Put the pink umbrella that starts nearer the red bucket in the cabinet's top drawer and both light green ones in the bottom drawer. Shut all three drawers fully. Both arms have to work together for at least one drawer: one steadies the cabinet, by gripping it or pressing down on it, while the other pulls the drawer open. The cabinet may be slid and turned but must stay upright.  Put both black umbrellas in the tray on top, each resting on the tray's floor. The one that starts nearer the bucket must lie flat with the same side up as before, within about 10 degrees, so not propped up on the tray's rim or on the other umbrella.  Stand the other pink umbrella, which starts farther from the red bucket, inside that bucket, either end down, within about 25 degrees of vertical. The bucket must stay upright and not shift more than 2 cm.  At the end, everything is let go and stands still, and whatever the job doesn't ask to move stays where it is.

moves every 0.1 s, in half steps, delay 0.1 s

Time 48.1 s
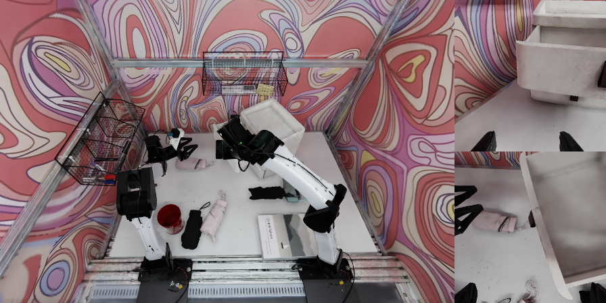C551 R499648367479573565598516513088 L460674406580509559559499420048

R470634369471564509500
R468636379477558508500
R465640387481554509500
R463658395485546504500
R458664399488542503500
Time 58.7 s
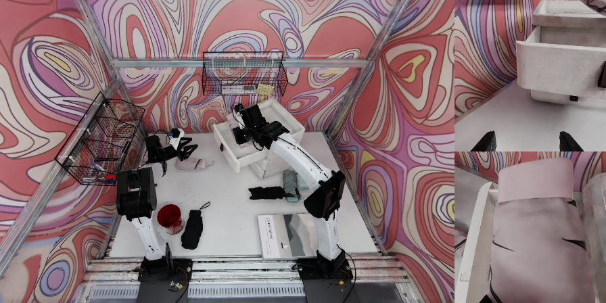C551 R511654404470564571589493544048 L460674406580509559559499420048

R505578504477502488490
R504600508471504486490
R501616508465504484490
R503618502463504483490
R507598500468504486490
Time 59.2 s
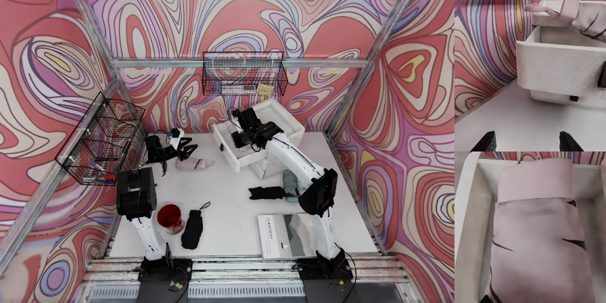C551 R511665404475573563589492545048 L460674406580509559559499420048

R511578498473504490490
R510552500482504494490
R509536502487502498490
R506530502488502499517
R505528504491502498517
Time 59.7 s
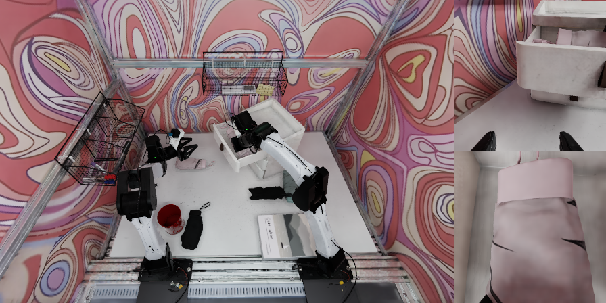C551 R511673404479580556589492545048 L460674406580509559559499420048

R505528504491502498515
R506534502490502497500
R506536499490502497500
R505536496489502494500
R504530495491502496500
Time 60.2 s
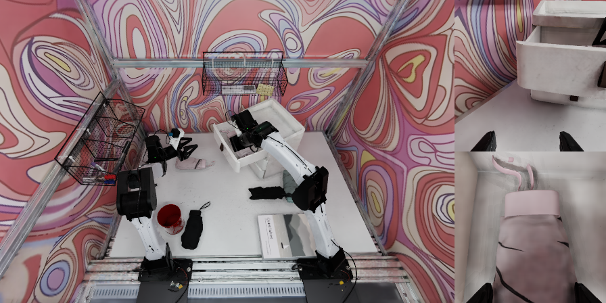C551 R511673405478580556589493544063 L460674406580509559559499420048

R502520494492500497500
R501506496
R500496497
R500494500
hold
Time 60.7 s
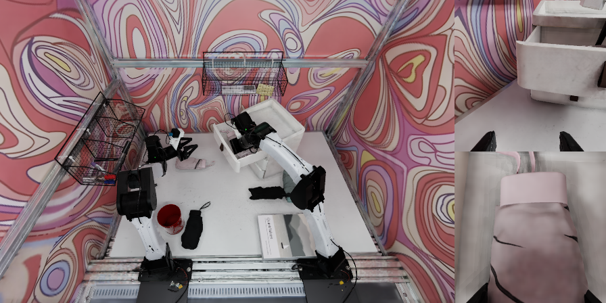C551 R512677404480583552589493545063 L460674406580509559559499420048

hold
R497472498504500501500 L523494492503502500500
R495448494 L545486483504506498500
R494440488 L583486469505510496500
R500454480 L615486459506516495500
R516436462504502498500 L628492458506518495500
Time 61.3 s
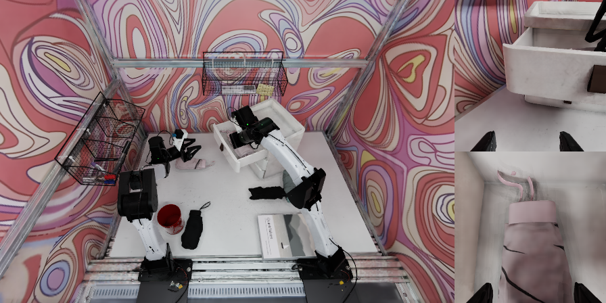C551 R511665405476578557590495544063 L470673402583508555555499417048

R522404454510502503500 L623498462508516493500
R513442455504500498500 L594510480504508495500
R505470459499500494500 L571520498499504494500
R514442451506500499506 L551520515
R522406439511500506506 L544524525
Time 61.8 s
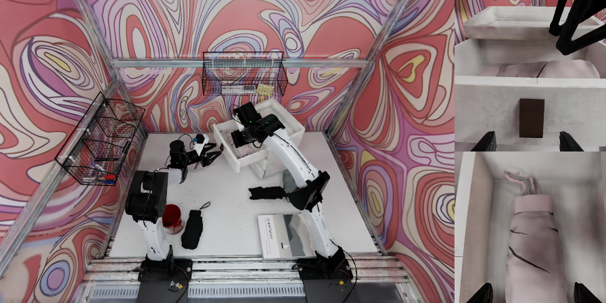C551 R512661399478580556590494544066 L491674396589505546546499411048

R538408421512502507509 L543518532
R547416410516502509506 L548508536
R561454391512504507512 L561506538
R561476388512504507510 L571510542
R574502400507512508510 L578516546
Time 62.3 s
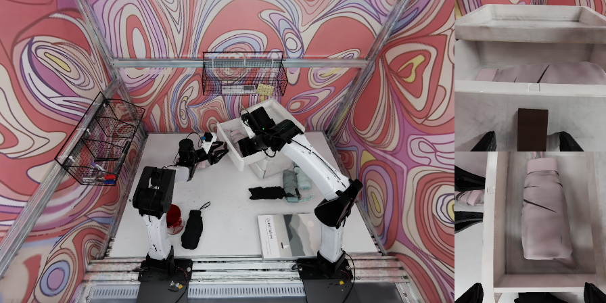C551 R524654378478581555590494544083 L500674401588504546547499411048

R587516413504518508506 L580520547494496501500
R608540441497530508500 L578522546494496501500
R621560458491536506500 L578524546493496502500
R634574487489540504500 L577526544493496502500
R637586500488540503500 L575528546492496501500
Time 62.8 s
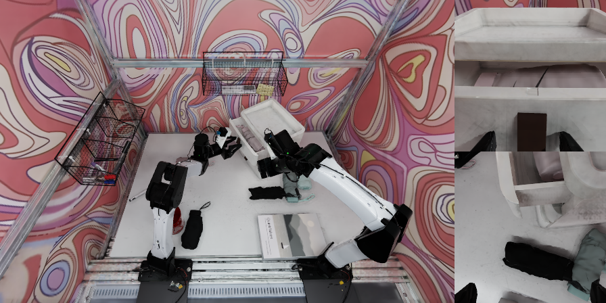C551 R547665364487585552596497528088 L515673409589504546546500411048

R632586513491532506500 L565530540492496501500
R627584527494524505500 L555532536492496501500
R623588542495516504500 L544534528492496501500
R621596552496508502500 L540534527492496501500
R606590551496502502500 L535534523493496502500
